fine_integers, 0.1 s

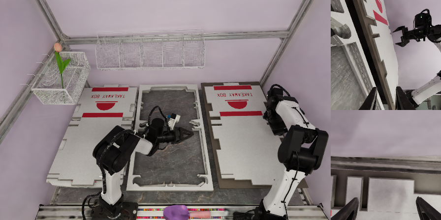R 428 -457 93, 7 -47 -88, -99 -15 0, 84. L 341 -13 108, 25 -95 -18, -22 -24 95, 30. Camera -93 46 876, 60 8 -79, 9 -100 -3
42777,-45678,9254,20979,-18089,5346,8411,34122,-1314,10841,17677,-244,3872,3000

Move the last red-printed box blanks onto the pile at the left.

42310,-47309,8646,20229,-18418,5293,8449,36934,-3507,10396,16369,2185,3888,3038
